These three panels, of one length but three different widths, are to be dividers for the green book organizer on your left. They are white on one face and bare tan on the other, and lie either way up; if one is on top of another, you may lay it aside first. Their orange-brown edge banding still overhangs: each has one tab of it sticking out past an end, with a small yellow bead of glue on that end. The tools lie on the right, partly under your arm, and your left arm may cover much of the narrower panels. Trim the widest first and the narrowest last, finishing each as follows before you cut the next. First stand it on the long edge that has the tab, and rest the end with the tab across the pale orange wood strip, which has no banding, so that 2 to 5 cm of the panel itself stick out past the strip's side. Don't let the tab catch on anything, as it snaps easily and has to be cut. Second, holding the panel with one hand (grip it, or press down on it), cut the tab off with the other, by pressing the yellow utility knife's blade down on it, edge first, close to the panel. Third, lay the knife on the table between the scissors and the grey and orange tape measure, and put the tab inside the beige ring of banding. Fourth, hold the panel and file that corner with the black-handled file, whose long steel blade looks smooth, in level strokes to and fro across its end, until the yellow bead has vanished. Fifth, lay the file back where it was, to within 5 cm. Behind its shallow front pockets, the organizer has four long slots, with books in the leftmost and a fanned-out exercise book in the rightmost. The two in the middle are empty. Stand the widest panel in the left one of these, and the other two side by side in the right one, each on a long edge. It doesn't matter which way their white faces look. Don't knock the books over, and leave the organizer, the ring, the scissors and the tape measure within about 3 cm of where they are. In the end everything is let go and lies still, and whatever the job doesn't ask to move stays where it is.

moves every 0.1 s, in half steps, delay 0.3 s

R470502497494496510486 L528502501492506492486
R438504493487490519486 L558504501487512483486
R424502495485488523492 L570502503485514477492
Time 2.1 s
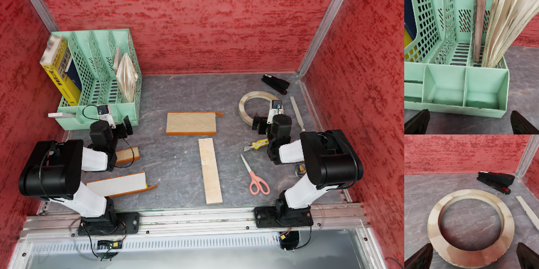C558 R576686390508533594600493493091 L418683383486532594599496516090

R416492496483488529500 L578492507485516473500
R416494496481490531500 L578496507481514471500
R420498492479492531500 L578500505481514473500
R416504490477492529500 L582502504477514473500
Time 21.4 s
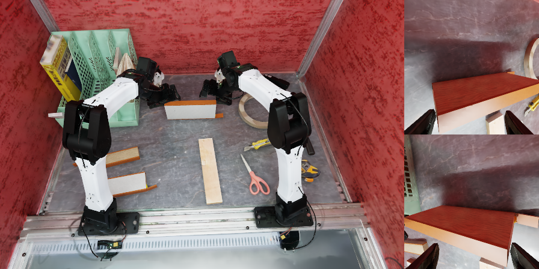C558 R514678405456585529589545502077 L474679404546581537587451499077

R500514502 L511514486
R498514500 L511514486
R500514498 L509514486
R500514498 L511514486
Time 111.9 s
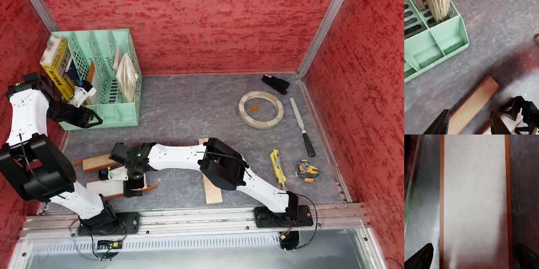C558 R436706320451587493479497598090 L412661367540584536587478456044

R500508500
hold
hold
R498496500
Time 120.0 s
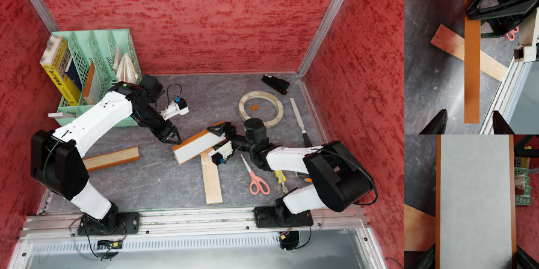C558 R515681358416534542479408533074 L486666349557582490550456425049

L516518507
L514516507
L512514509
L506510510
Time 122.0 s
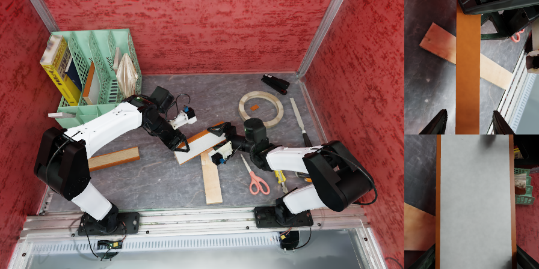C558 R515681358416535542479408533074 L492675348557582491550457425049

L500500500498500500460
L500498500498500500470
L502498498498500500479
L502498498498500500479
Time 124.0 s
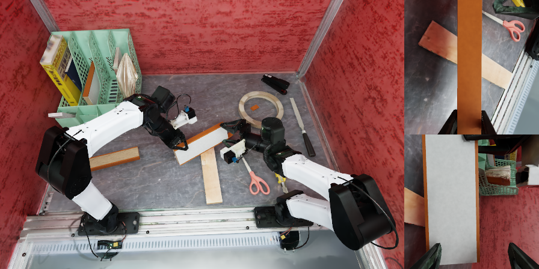C558 R527670356418529549484406529061 L492676348555583490551457426022

R551554470442538501500 L492510542530528493490
R553554472440540503500 L492516546532530493490
R553552474442542503500 L494520546532532495490
R553548476444542506500 L494522546532532495490
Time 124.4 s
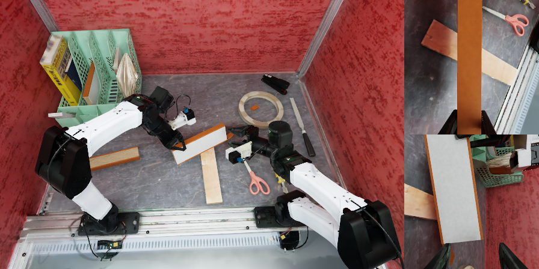C558 R533670353423534554492411545051 L490677349554583491546461420022

R551540476446542506500 L494522546532534495490
R551534478448542506500 L494520548532534495490
R551528478450544508500 L494522548532534495490
R551528476452544508500 L494520548532532497490
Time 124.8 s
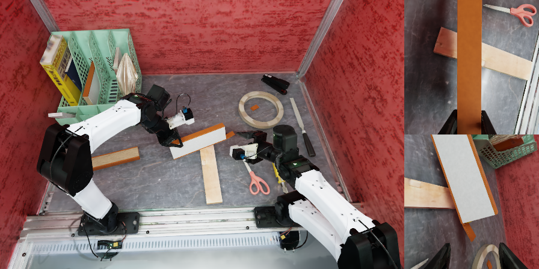C558 R540674350433543560506423563051 L488679353554584495534472410022

R551528474452544508500 L496518550532532497490
R551530474454544508500 L496522548532532497490
R551528472454544510500 L498530548530530495490
R549526472458546510500 L502522538522522495490
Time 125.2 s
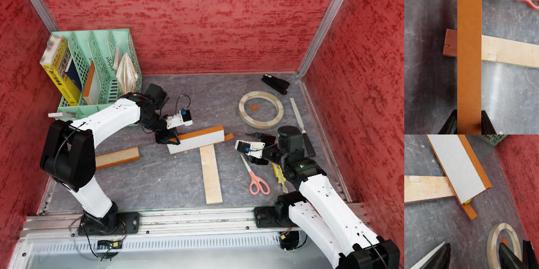C558 R547674349444551565525435572051 L485682358552585497521484403022

R549524472458546510500 L505514528514514495490
R547522472460546510500 L507510516508508494490
R551522472460546510500 L507508512504506494490
R549520470462546510500 L508508510502504496490
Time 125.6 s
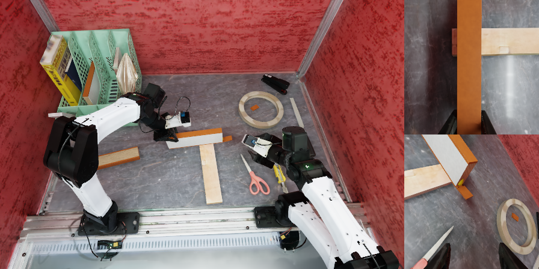C558 R554675347456560567545450574051 L484684362552585501509496400022

R549520470462546510500 L508508508
R545520470463546512500 L506506508
R545520470463548512500 L506500506
R545522468463548512500 L506496504
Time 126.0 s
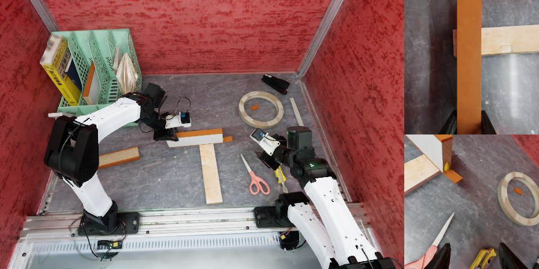C558 R561676346468568566564464568051 L484685363552585502506499400022

R545522468464548510500 L506494502
R545520468464548510500 L506494500
R543520468466548510500 L506494498
R543518468466548510500 L504496500
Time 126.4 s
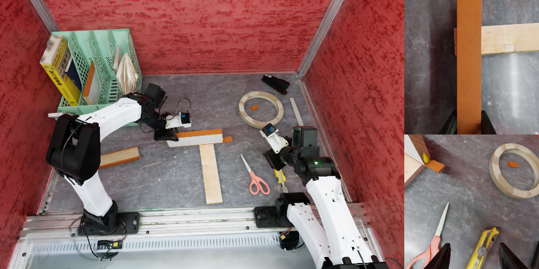C558 R569676344480574564581476553051 L484686364552585502506499400022

R543518468468548511500 L504496500
R543520468468548511500 L502496500
R541524468470546511500
R535536468472542511500
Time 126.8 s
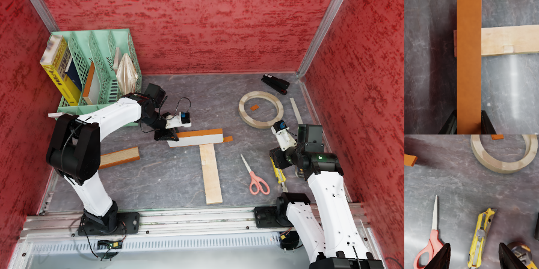C558 R576677342491581558593486534051 L485686364553585501505499400022

R529546469473538511500
R517556475480524507500
R505566476482514505500
R499566480486506503500
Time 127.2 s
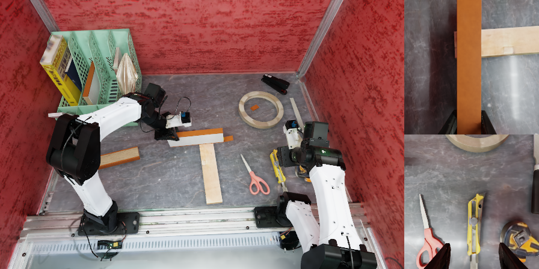C558 R583679340501586551599493511051 L485685364553584502505499400022

R499554486490502504500
R498544490492500502500
R498538490492500502500
R497538488492500502500
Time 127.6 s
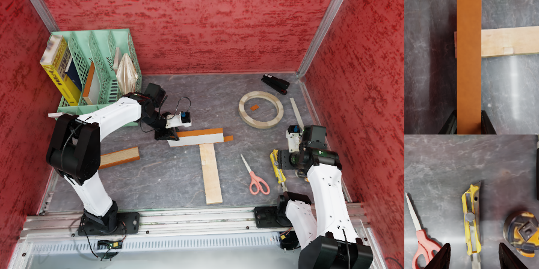C558 R585686338503589546600495503051 L485685364554584502505499400022

R497538486492500502500
R497538486492500502500
R497536486492498504500
R497530486492498504500
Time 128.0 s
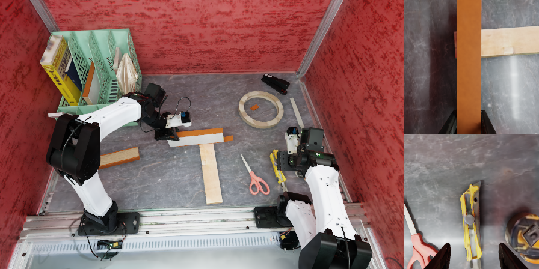C558 R585690339503589546600495502051 L485685364553584502505499400022

R497524486492498502500
R495522484490498502500
R495522484490498502500
R495522482490498502500
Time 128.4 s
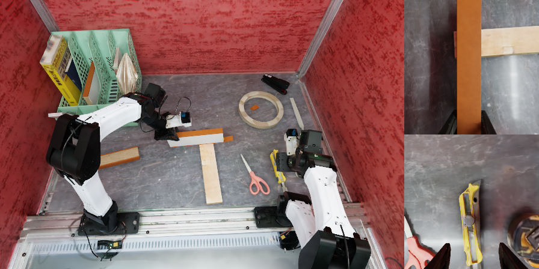C558 R585692339503588546600495502051 L485686364553585501505498400022

R495522482490498504500
R495520482490498504500
R497512488492498502500
R494508490494498502500
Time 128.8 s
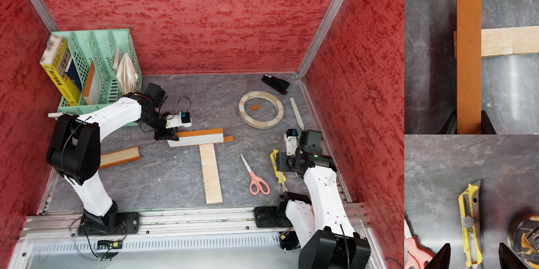C558 R585693339503589546600495502051 L485686364553585501505498400022

R496504492
R498502494
R498502496
hold
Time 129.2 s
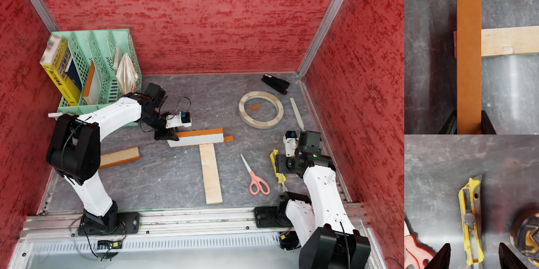C558 R585694338503590543600496502051 L485686364553585501505498400022

hold
hold
R500522502 L500510500
R500540502 L500518500
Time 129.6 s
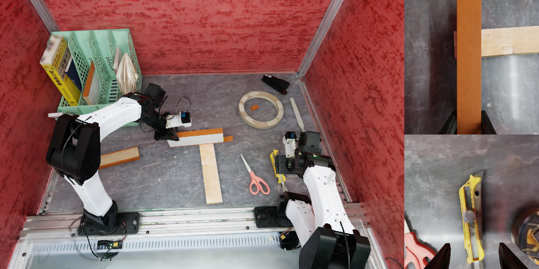C558 R585695337502591542600496502051 L485686364553585501505498400022

R500540504 L500522500
R501530512506498498500 L500528500
R505520520510498498500 L498534496
R505520520510500498500 L496538494
R503518518508500498500 L496538494
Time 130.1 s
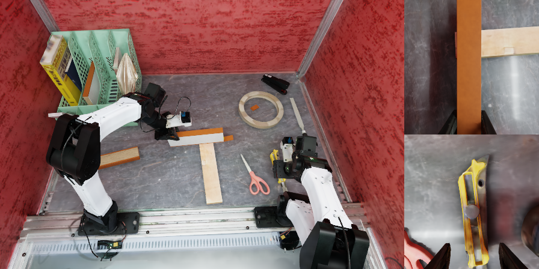C558 R584701335501592538600498503051 L485685364554584502505500400022

R505512520510500498500 L498534496
R505508520510500498500 L498534496
R505508518508500498500 L498536496
R503510516508500498500 L496540494
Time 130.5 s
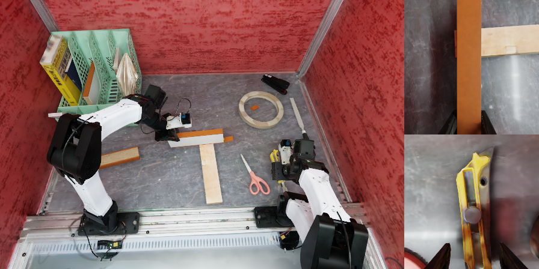C558 R584706335501592539600498504051 L485688364554584502505500400022

R503508514506500498500 L496540494
R503502514508500498500 L496534494
R503496516508502498500 L496526494
R503496512506500498500 L496522494
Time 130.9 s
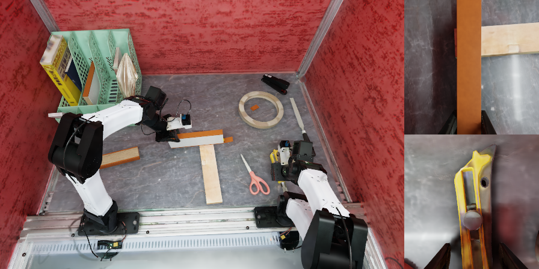C558 R584709335501592540600497504051 L485690364554584502505500400022

R504496510 L496522494
R504496510 L496522492
R502498508 L496522492
R502498506 L496518492
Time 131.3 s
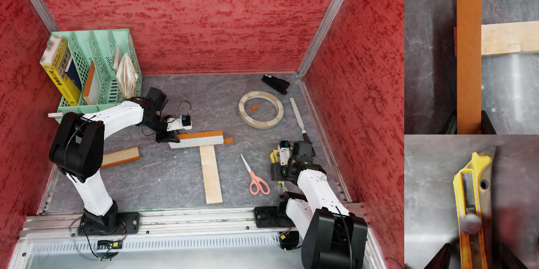C558 R585709336501591541600497504050 L485691365554584503505500400022

L498512496
L500504500
hold
hold
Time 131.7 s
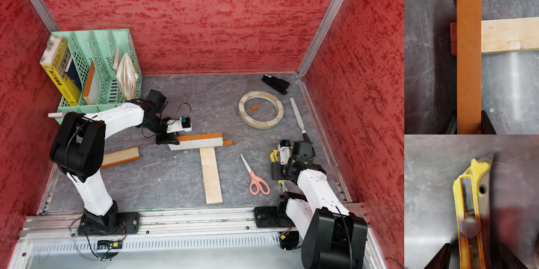C558 R585708337501590543600497504050 L485693364554584501505499400022

hold
hold
R500500500500502500460
R500500500500502500460
R500500500500502500467
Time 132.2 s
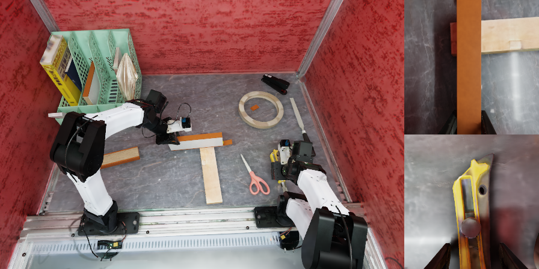C558 R585708337501590543600497504050 L485693364554584502505499400022

R502500500500502500466
R502500500500502500466
R502454500
R500408500
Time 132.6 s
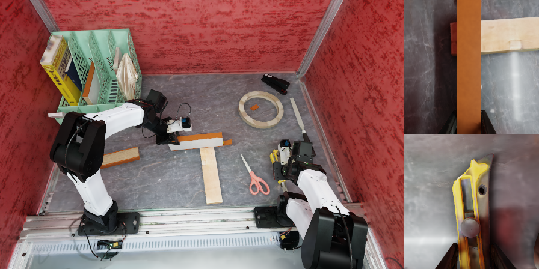C558 R585708337502590543600496504034 L485693364554584502505499400022

R494380502500502504490
R490370510506502506490
R474408509505504518490
R457442512505504528490
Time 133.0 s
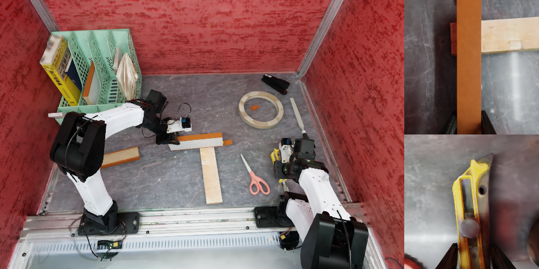C558 R585702338502590543600497503034 L485693364554584502505499400022

R441466525510504538490
R434470543520504545490
R431468561528506549490
R429466571532508551490
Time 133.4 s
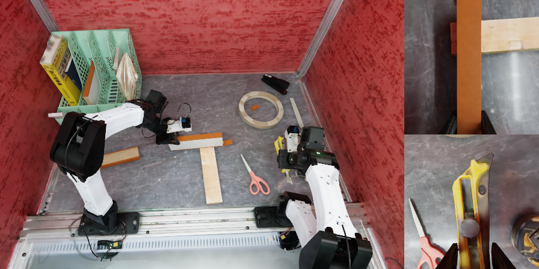C558 R583688340497588547600503500034 L485693364554584502505499400022

R425470573532506553490
R425468575530504553490
R426462579530502555490
R426456581530498555490
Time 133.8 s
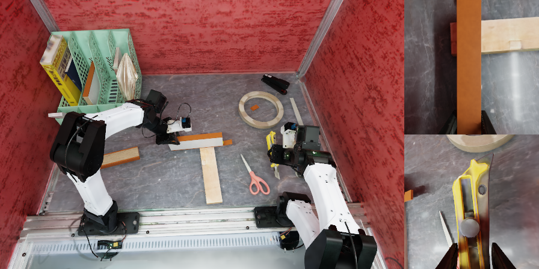C558 R574687346481582554597524498034 L485693364554584502505499400022

R424452583530494557490
R422450581530492557490
R420444581530488557490
R418438581530486557490
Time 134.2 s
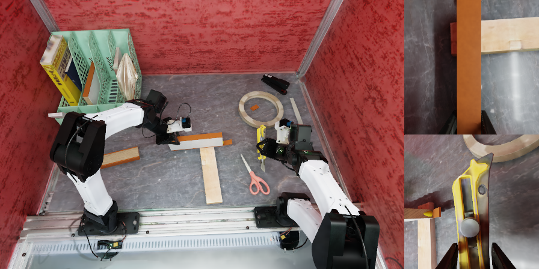C558 R564688354463572559588548496034 L485693364554584502505499400022

R418436581528482557490
R418434579526478557490
R419432575524474555490
R417424576524472553490
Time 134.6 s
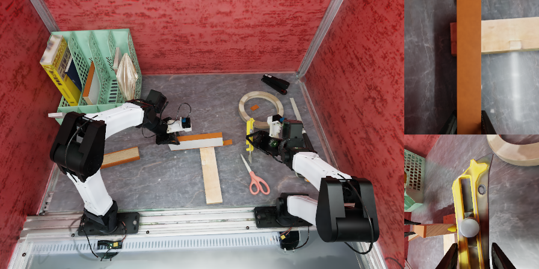C558 R554689363445559560572569499034 L485693364554584502505499400022

R420412579526470551490
R427410571528470545490
R440418555524472539490
R456430534523478527490
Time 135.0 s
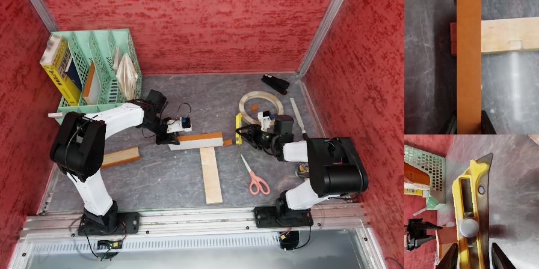C558 R544690372428544553553585500034 L485693364554584502505499400022

R463440526521480523490
R465448524519482519490
R467456525517482517490
R469458523515484515490
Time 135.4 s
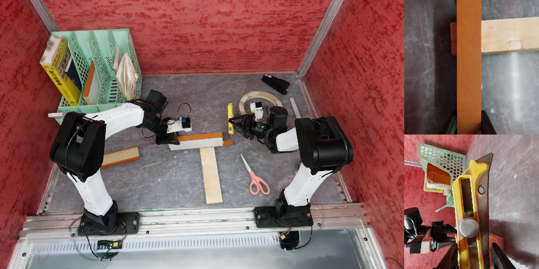C558 R537685380417530548537593507034 L485693364554584502505499400022

R473458521515486515490
R473460519515486513490
R475464519515486513490
R475466517516488511490
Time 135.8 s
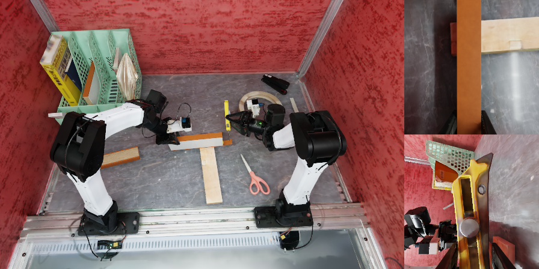C558 R534683382413523543529595508034 L485693364554584502505499400022

R481466513516490509490
R486468509516492507490
R490468508518492505490
R490472508518494503490
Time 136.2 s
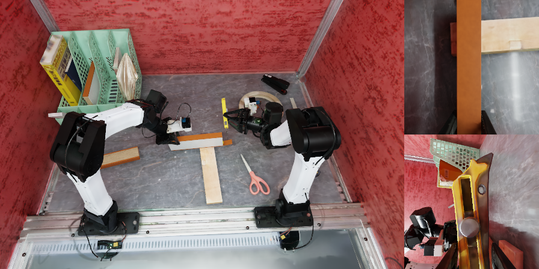C558 R531683384411519540524597508034 L485693364554584502505499400022

R490474508516494503490
R492474508516494503490
R492478508514496501490
R496486504510498500490
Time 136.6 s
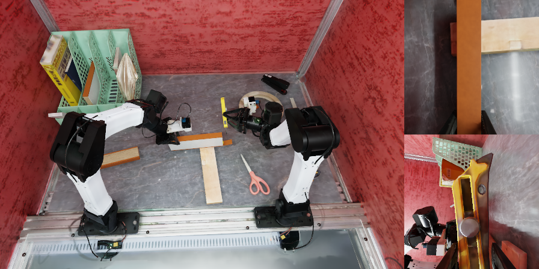C558 R531682384410517539523597509034 L485693364554584502505499400022

R496494500
hold
hold
hold
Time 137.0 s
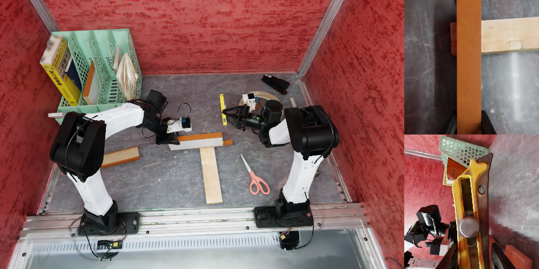C558 R530679385409514539521596515034 L485693364554584502505499400022

hold
R500528500
R500550498502500498490
R500552498
R500548496
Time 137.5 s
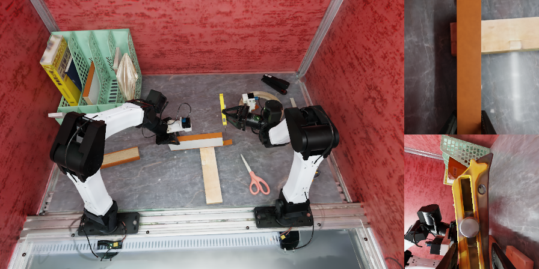C558 R529679385409514538521596517034 L485693364554584502505499400022

R500536494504502498490
R502528494
R504530494
R506528496
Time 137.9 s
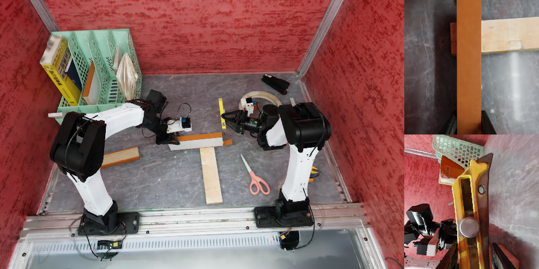C558 R529687386409515538522596516034 L485693364554584502505499400022

R506524496
R506522496
R506520496
R508520498
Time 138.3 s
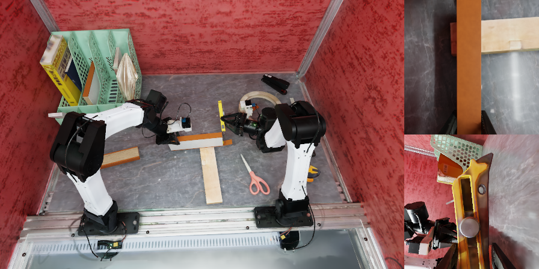C558 R529690385409514538522596518034 L485693364554584502505499400022

R508524498
R508524498
R508522498
R508514498
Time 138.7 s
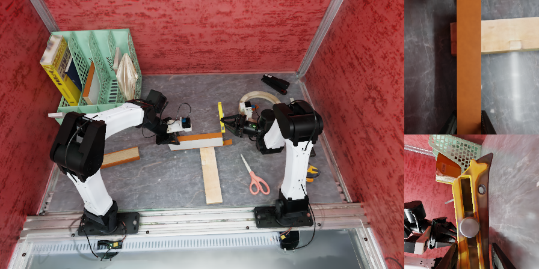C558 R529693385409514538522596518034 L485693364554584502505499400022

R508512498
R506508500
R506506500
R506508498
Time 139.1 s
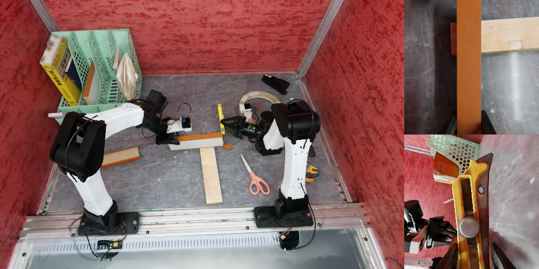C558 R529695385409514538522596518034 L485693364554584502505499400022

R506508500
R506508498
R504508498
R504506498
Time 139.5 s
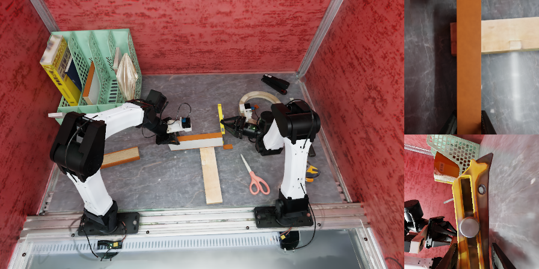C558 R529695385408514538522596518034 L485693364554584502505499400022

R504504500
hold
hold
hold
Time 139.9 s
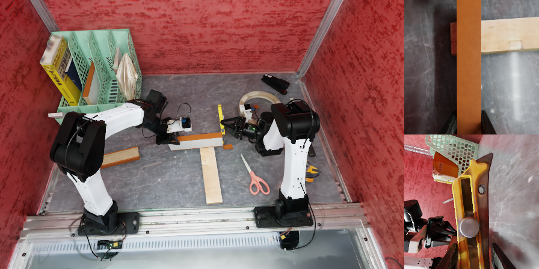C558 R529696385409515538523596517034 L485693364554584502505499400022

hold
hold
R502470500
R504440498
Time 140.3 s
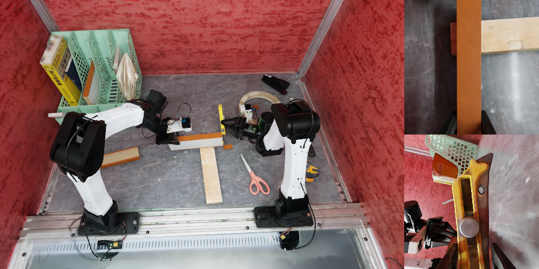C558 R530696385409515539523596517034 L485693364554584502505499400022

R524404501
R544372504
R558394491502504492490
R559432471497508484490
R552482448491514474490
R551516432487520467490
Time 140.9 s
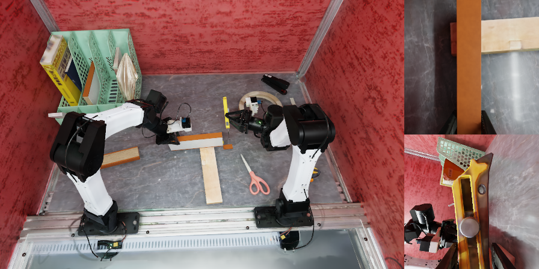C558 R535682386410514542524595520034 L485693364554584502505499400022

R553534430488526461490
R557536432490528458490
R559534437492528454490
R561534437490526452490
